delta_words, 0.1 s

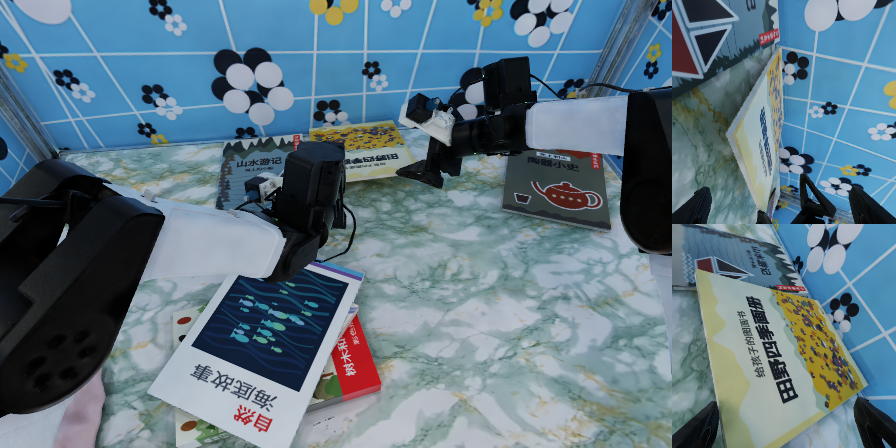R 114 461 573, -77 48 41, 23 -39 89, 93. L -24 447 496, 13 34 93, -1 -94 34, 93. Camera 542, -2 76 65, 100 3 0

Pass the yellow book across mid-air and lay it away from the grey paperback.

R right 11 up 15 away 16 tipaway 5 cw 2 tipright 1 L left 3 down 20 away 19 tipaway 2 open 1
